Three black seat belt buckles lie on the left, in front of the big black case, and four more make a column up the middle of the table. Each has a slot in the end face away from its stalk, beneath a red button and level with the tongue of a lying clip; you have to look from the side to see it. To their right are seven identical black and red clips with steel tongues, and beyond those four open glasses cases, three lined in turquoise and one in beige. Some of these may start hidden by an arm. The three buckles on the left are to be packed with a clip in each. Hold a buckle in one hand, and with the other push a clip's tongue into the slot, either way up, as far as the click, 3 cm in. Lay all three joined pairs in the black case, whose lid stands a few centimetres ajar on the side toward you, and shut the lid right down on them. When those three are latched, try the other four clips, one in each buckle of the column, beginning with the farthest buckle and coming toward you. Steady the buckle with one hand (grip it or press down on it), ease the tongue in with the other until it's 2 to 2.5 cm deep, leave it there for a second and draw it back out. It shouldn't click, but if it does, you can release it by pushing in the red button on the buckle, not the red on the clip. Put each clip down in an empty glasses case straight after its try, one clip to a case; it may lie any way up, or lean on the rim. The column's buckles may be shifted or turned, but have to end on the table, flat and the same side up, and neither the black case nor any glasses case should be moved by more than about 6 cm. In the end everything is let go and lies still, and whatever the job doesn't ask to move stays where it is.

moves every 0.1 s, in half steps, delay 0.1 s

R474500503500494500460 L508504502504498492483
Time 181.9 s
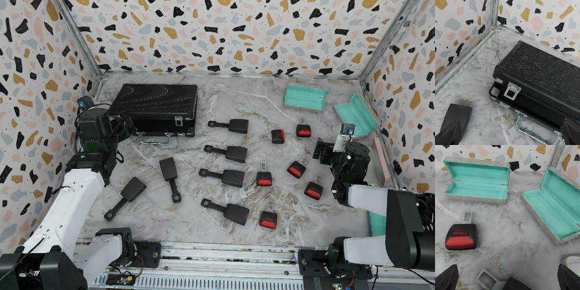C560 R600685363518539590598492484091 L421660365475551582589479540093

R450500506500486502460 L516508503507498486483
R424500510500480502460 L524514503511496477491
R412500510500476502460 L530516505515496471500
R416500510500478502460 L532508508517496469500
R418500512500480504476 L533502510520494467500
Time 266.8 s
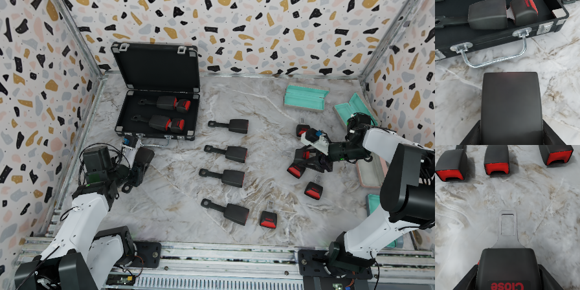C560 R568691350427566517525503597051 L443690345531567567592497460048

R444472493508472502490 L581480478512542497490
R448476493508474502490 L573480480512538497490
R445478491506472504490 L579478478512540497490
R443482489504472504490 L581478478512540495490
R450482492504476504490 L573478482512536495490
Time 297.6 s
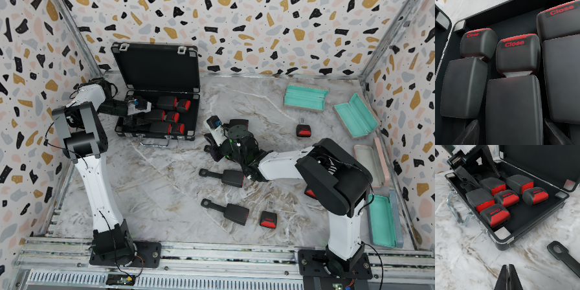C560 R492687369432538563568499573000 L440700401580557519497535406058

L460420470490490498500
L452384456484488497500
L456384464496490504500
L469404477509494512500
L487436483517498517500
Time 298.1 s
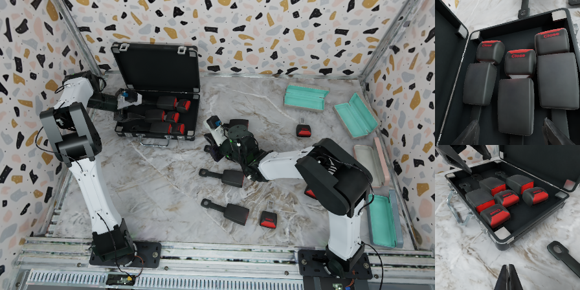C560 R492687369432538563568499573000 L434683398579557524503535406058

L493460484517500521500
L492472498519492529500
L493472516524484537500
L491468526528478543517
L488462539532472546517
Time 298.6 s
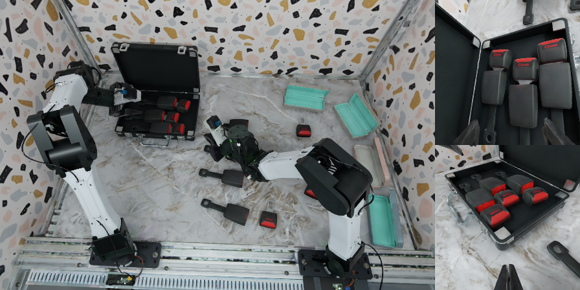C560 R492687369432538563568499573000 L437674396571563533500546411066

L482462545534470546509
L476464547534466546500
L474464549534464544500
L472462549534464544500
L470458551536462544500
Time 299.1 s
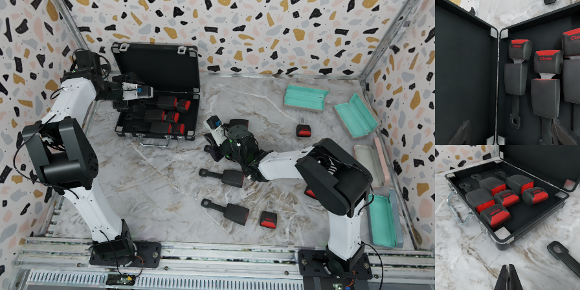C560 R492687369432538563568499573000 L440667400550569552499561421074

L468454552538462546500
L468452550538462544500
L466446548538462544500
L464448544536464538500
L462452540534466534500
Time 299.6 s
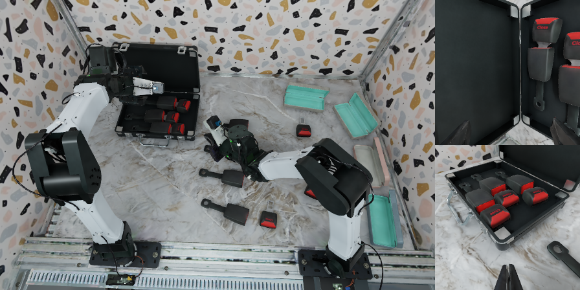C560 R492687369432538563568499573000 L442661405530568568494572431074

L460462532525472525500
L461470526519476519500
L463476520515480513500
L467478516512484509500
L473478513512486509500
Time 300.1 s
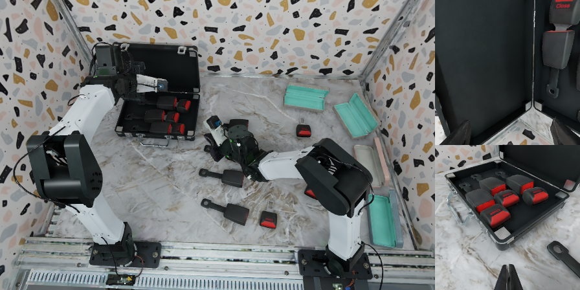C560 R492687369432538563568499573000 L440659407517565574492576436074

L475478513512488507500
L479480511510490508500
L484486507508494504500
L490492504504496502500
L494498500
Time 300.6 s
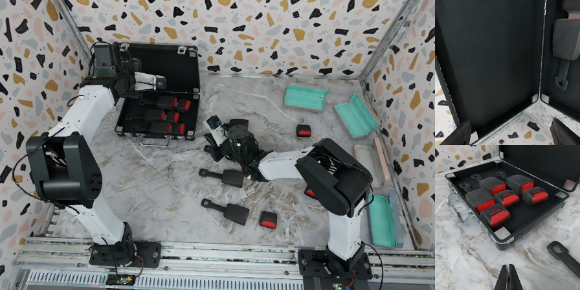C560 R492687369432538563568499573000 L438656409511561579492579440074

hold
hold
hold
R488508509 L503498512500500500516
R477514519 L503492524502500500516
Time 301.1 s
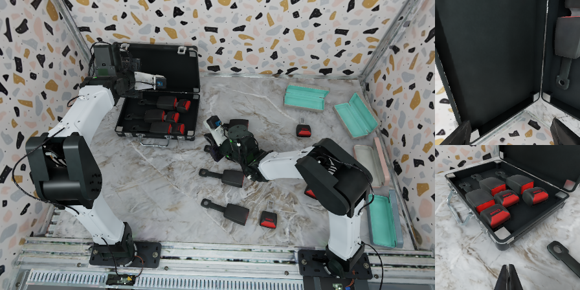C560 R492687369432538563568499573000 L437656409511561579492579440081

R465522528 L504484542502500500509
R456532534 L503482560502500500500
R455544530 L506498574498498498500
R457548528 L508518578494500498500
R457544526 L512534580490500498500
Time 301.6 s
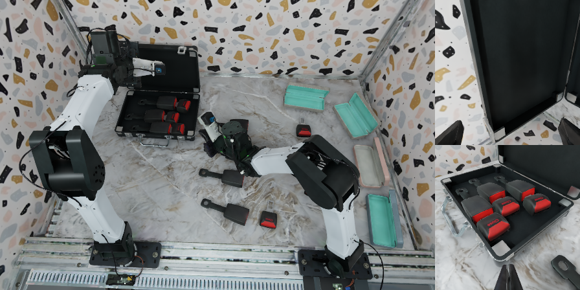C560 R486688374431536564568499574000 L437647419510555583493584446088

R459542526 L514538581490500500500
R465540522496500496500 L514544577488500501500
R471540517494500496500 L514550573488500501500
R477546515494500496500 L510568550488500501500
R477550513494500496500 L507582530486500501500
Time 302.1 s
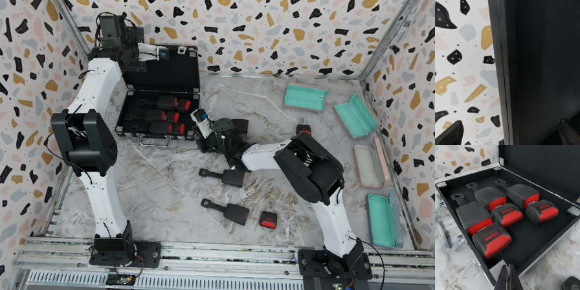C560 R480691380431534564568499574000 L438648436510553584493585447088

R482548509494500494500 L507584512486502501500
R488542503494500494500 L506580508490502500500
R500556498490502490500 L506594500482502499500
R508572496485504485500 L506600494478502499500
R516592493481506481500 L504598492474500499500
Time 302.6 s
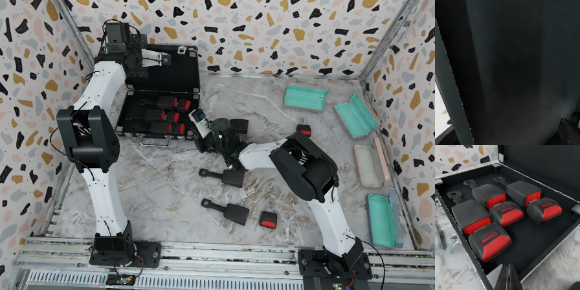C560 R479694381432536564568499573000 L438657435510558581493582442088

R524608491477506477500 L503610486468500500500
R520592491481504481500 L502602466466500502500
R518586491481504483500 L501598446462502502500
R515586489481504483500 L498594416456502502500
R515586489481504483500 L497588388448502505500
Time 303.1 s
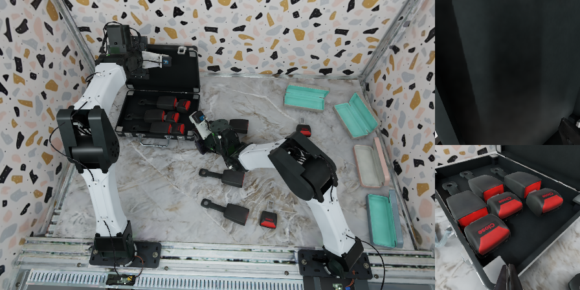C560 R480696381433539563568499573000 L438658435510557581493582443089

R516586491481504483500 L497590396448502503500
R518586491483504483500 L499592390444504503500
R517584489483504483500 L498592384444504503500
R519584485481502483500 L501594388446504503500
R519582483481502481500 L500596378442506505500
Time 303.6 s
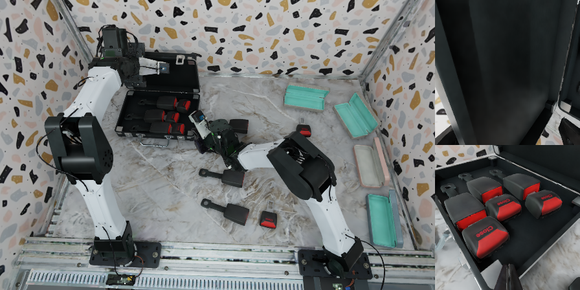C560 R479696382433537564569499572000 L437657422508564576493577436089

R519580483481502481500 L498598374442506505500
R519580481481502481500 L498598384444506505500
R513558485485500487500 L498602376442506505500
R507536486490500490500 L498604372442506505500
R507536486490500490500 L499598392446506505500
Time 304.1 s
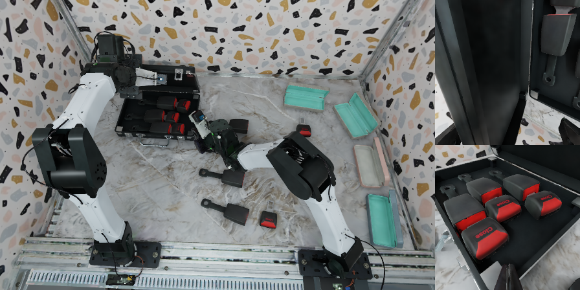C560 R479696382433537565569499572000 L436659407507573568493568427089

R505532486490498492500 L499594406450506504500
R499510488494498496500 L499598404448506505500
R491488488498496500500 L496606386444506505500
R493490488 L497602396448506505500
R491486488 L498592412452506504500
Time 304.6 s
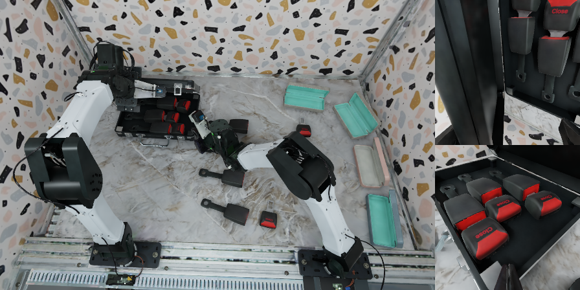C560 R479696382433537565569499572000 L436664397506580559492560420089

R511474471 L496594412454506504500
R530462452 L495602402452506504500
R534460448 L494594408456506504500
R539450446 L494596418460504504500
R538428450506496510500 L495594428466504504500
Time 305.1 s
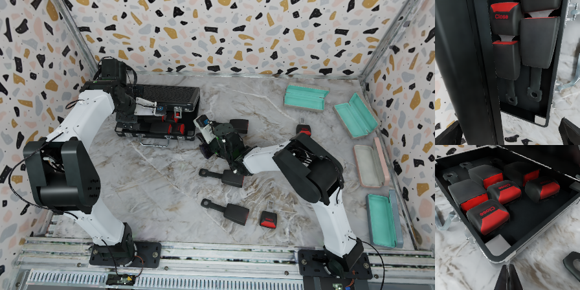C560 R485699376435543562569499572000 L436675385506589545490545411089

R534402454513496515500 L493586438472504503500
R532378460519496519500 L494576450480504503500
R532372462521496521500 L494566462488504503500
R530380464521496521500 L494560468490504502500
R530386464521496521500 L495550474492504500500
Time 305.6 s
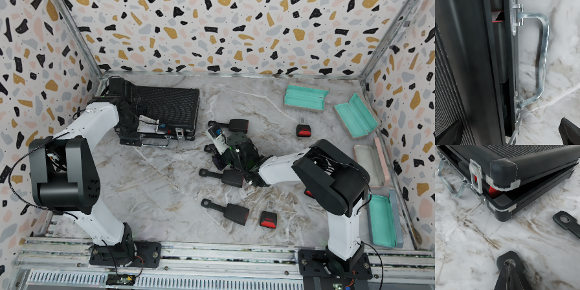C560 R497696362437548561569500572000 L435691375505594534490535407089

R525392471521496521500 L495538480494504500500
R525400473519496519500 L495532482494504500500
R517402481519496519500 L495528484494504500500
R513408487519496519500 L495524482492502500500
R510418490517496517500 L497520482490502500500
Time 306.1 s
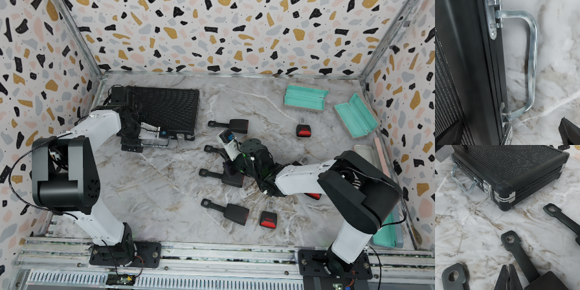C560 R504690356436546562569499572000 L435695374504594535489535407089

R508424490515494515500 L497520480490502500500
R504428492515494515500 L497520480488502501500
R504428492515494515500 L497522478488502501500
R504432492515494515500 L497522478488502501500
R500436496515494513500 L497526474486502501500
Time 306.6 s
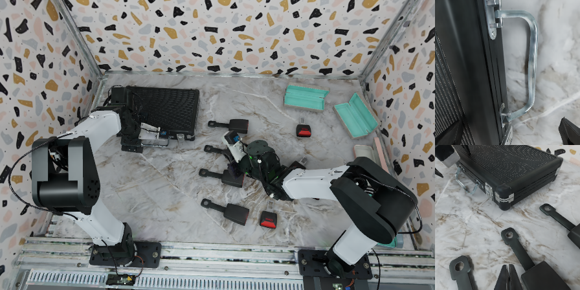C560 R507687353436545562569500572000 L435695374504593535489536407089

R496438500515496513500 L497528470484502501500
R492438502515496513500 L497528470484502501500
R492438502515496513500 L497528470482502501500
R492438502515496513500 L497528470484502501500
R492438502515496515500 L497528470484502501500
R492444504513496513500 L497528470484502501500
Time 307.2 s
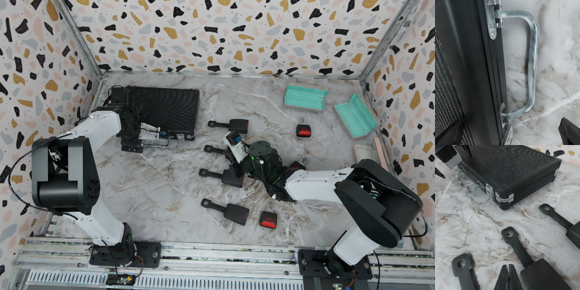C560 R507685352435544562569500572000 L435695374504593535489536407089

R492462502510496510500 L497528470482502501500
R496480504506496506500 L497528470484502501500
R498492502 L497526474484502501500
R500496502 L497526474484502501500
L497526474484500501500
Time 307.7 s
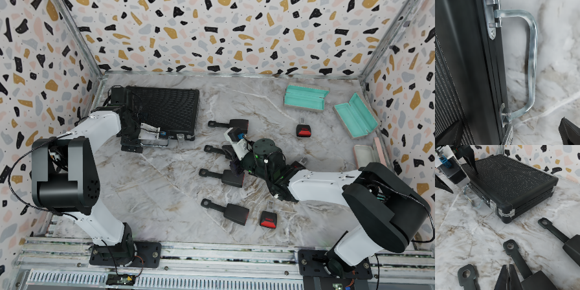C560 R507679353432537563568500574000 L435695374505593536488536407089

L497524474486500501500
L497524476486500501500
L499524476486500501500
R526506509496510498540 L498498490494500500500
R551510520494518498540 L498472504502500500500
R547508518494516498540 L498472504
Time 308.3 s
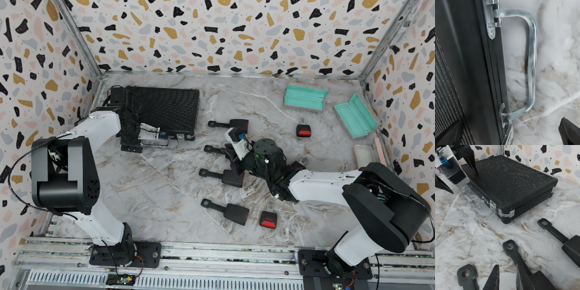C560 R508679353432537564568499573026 L435695374505593535487536407089

R557508521492522496538 L500458502
R565512523490526496530 L502442502
R585520528486532495512 L502428502506500500500
R594524531484534495500 L527424513506502492500
R594526531482534495500 L553422529507502484500
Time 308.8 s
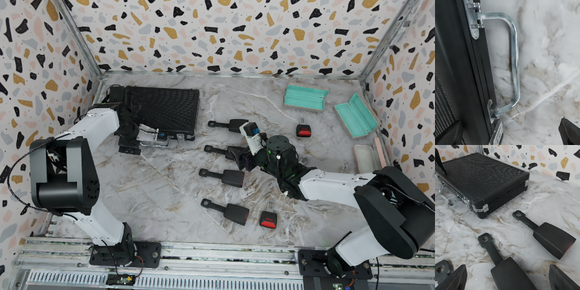C560 R522680359443539572579500562075 L435693368505597525487525404089

R593528527482534495500 L576422544509504478500
R567524517486526495500 L570438543511504477500
R567526515486526495500 L580462540505504474500
R573526518484528495500 L586474540501502470500
R589526526484534495500 L603474551500504466500
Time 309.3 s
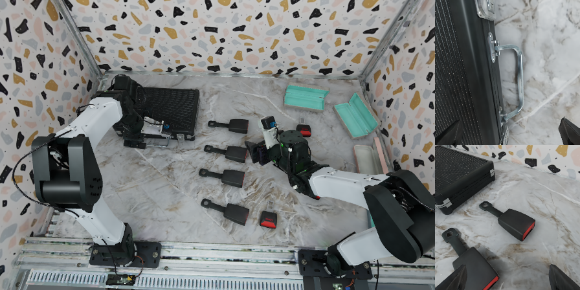C560 R536682365456545578588502548075 L444689371514597519488521403089

R571522519486528497500 L589468550507504472500
R567518517486526497500 L588466548509502470486
R571516521486528497500 L592466548506502468486
R587516528486532497500 L607468555504504464491
R565508525490526498500 L591468550506504468500
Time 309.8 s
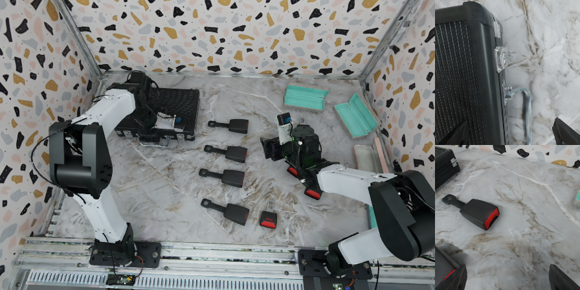C560 R552686369472551581595502532075 L458690375527595512488516402078

R561506527490526498500 L592468546504504468500
R565508529488528499500 L596466543502502466500
R584514534486532497500 L611464551502504462500
R567518527488528497500 L594466543504504468500
R565528523486526497500 L596466539502504466500
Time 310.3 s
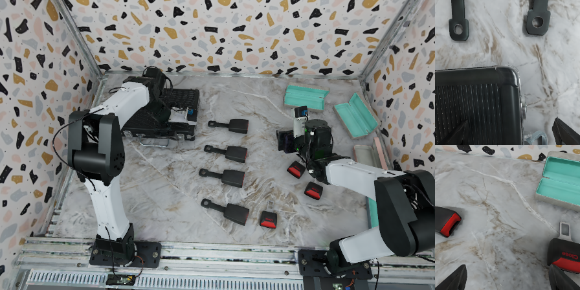C560 R566685374485554583599502516075 L471691380540591505488511401077

R567532523484528497500 L604472539498504464500
R584530530484532497500 L618474542496506460500
R580528530486532497500 L628478542494508458500
R567528523486528497500 L630482534492508456500
R557530519488524497500 L630486528490508458500
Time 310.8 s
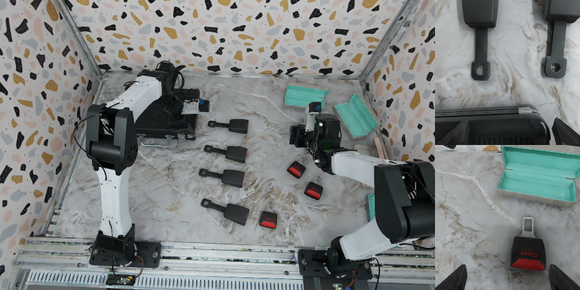C560 R578688379498558581600501502075 L483691385553585499488506401077

R539524512490518498500 L625488526490508458500
R524518507492512498500 L616474532496506460500
R510512504492508500500 L602462537500504460500
R506508504494506500500 L592460536504504464500
R506508504494506500500 L573460526505504470500
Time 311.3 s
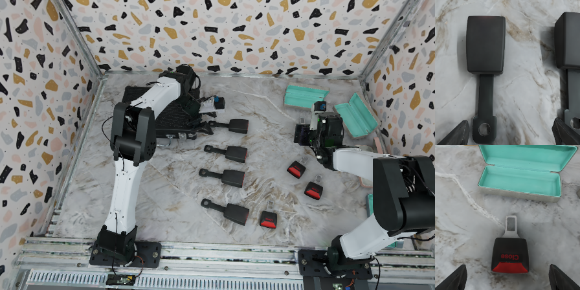C560 R583691380503560580600500496075 L501697388566574488485497401077

R506510504494506500500 L565462521505504474500
R506508504494506500500 L559464519505504476500
R504508500496504500500 L557464519505504476500
R504506498 L555466517505504478500
R502504498 L553466515507504478500
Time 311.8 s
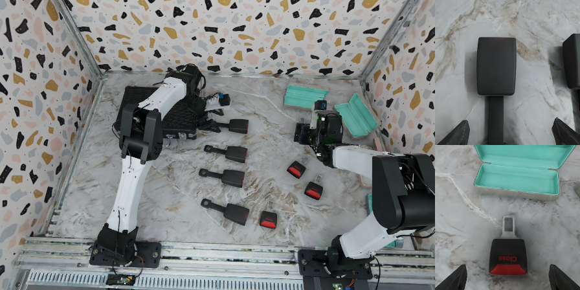C560 R584691381505562578600500494075 L506697390570570485484494401077

L553466515507504478500
L553466515507504478500
L549464518509504480500
L543464514509504482500
L537462512509502484500
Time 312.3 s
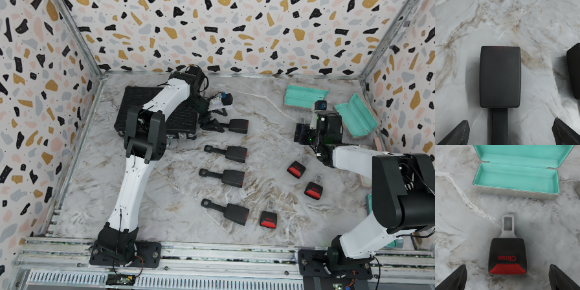C560 R584692381505562578600500493075 L510698390573567483484492402077

L535460512511502483500
L535462514511502483500
L535462514511504483500
L531464513511504485500
L523472513510502490500
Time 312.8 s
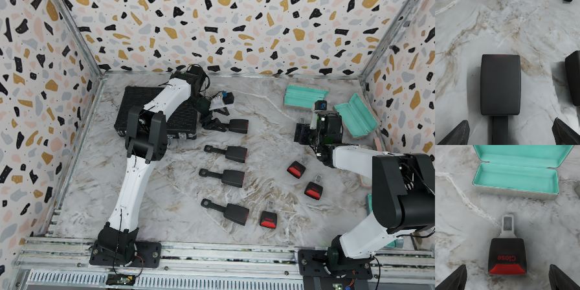C560 R584692381505562578600500493075 L512696390575564483483494402077

L510490506504500496500
L500498504
L498500504
hold
hold
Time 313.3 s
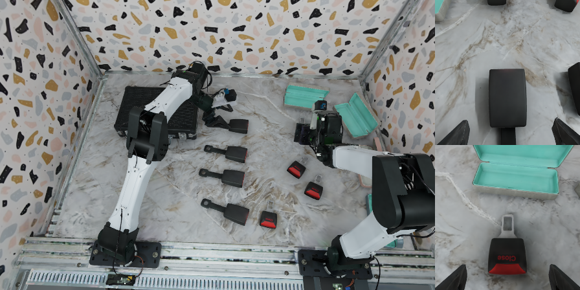C560 R584692380505562578600500493075 L514693392577562484482497402077

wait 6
R501514512 L510514498500500500500
R501528522 L524524497500500498500
R502542532 L534538496500498496500
R500540540502502500500 L542550490498500494500
R500522544508502500500 L536554490
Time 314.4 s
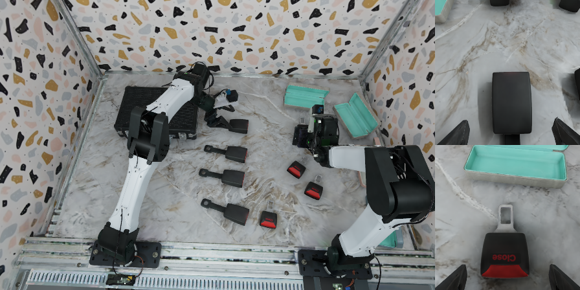C560 R584700381506566575600499493075 L517696392578561485483498401077

R498510542512500499500 L528546497
R500500534512500499500 L516538499
R499500526510500500500 L508532498
R501500518506500500493 L506524496498500498491
R501498514504500500493 L506518494498500498491
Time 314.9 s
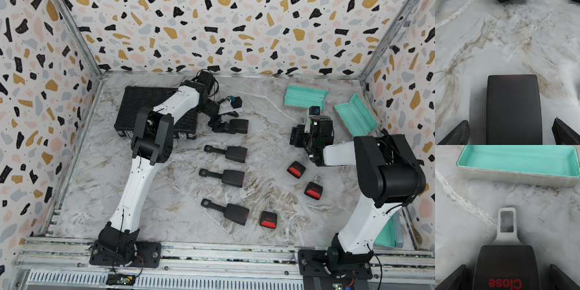C560 R584705386506563577600500493074 L520702392578561486483499401075

R500500510500500500495 L506516492496500498494
R498500508 L504516490
R498500506 L504512492
R498500506 L504512490
R498500504500500500460 L504510492496502498460
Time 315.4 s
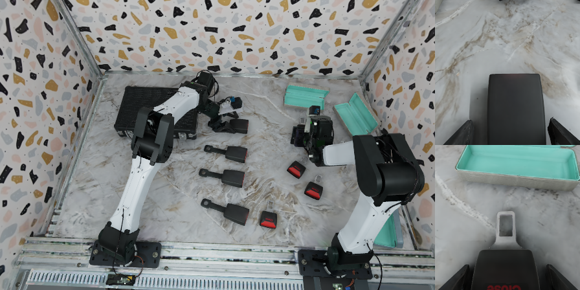C560 R584705387506562578600500492069 L521703392579560486484499401069

R498500502498500500460 L504508492498502498460
R500500500498500500460 L502504496500502500460
R500500500498500500460 L502504498500500500460
R500500500500500500460 L502504498500500500460
L502504498500500500460
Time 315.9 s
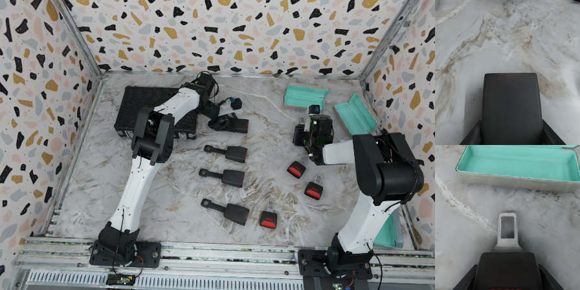C560 R584705387506562578600500492051 L521704391579559485483498401048

R500478498 L494524492496500508490
R498456500 L487544487493498514490
R496426498500496500490 L481562483489498521490
R494398500502492500490 L475578479487496525490
R492396506508492500490 L473584479487496527490
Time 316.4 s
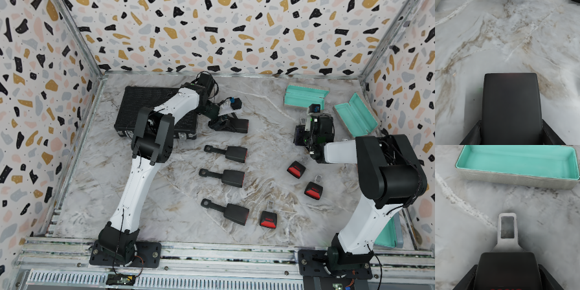C560 R584702386506565575600499493051 L521704391580559485483498401048

R484414507508478500490 L473582481487496527490
R476446499504464500490 L475580479487496527490
R468470496502452500490 L475580479487496527490
R462472498504446500490 L475580479487496527490
R454464504510442500490 L475580479487496529490
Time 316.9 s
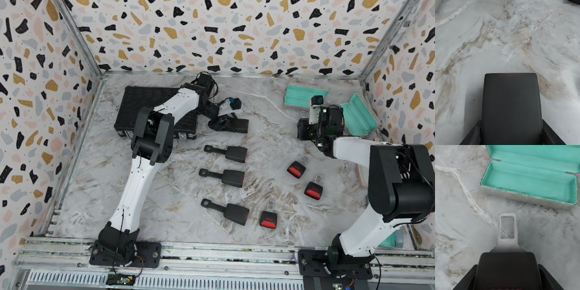C560 R582694385492567574599500510051 L521704391580558485483498401048

R452462506512440501490 L475580479487496529490
R450464506512440501490 L475580479487496529490
R452472504510440502490 L475580479487496529490
R450480500508438502490 L475580479487496529490
R450490496506438502490 L475580479487496529490
